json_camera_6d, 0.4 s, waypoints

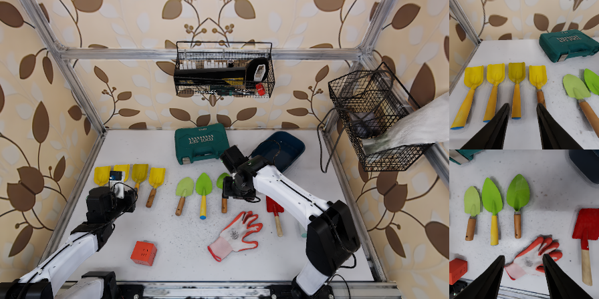R 37 157 853, -15 42 90, 99 10 12, 59. L -351 152 887, 6 -33 94, 100 4 -5, 46. Camera 889, -1 -64 -76
{"right": {"position": [0.037, 0.157, 0.853], "rotation": [0.040, -0.904, 0.426, 0.989, 0.098, 0.115], "gripper": 0.059}, "left": {"position": [-0.351, 0.152, 0.887], "rotation": [0.023, -0.943, -0.333, 0.998, 0.041, -0.046], "gripper": 0.046}}

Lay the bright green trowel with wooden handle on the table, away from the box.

{"done": true}
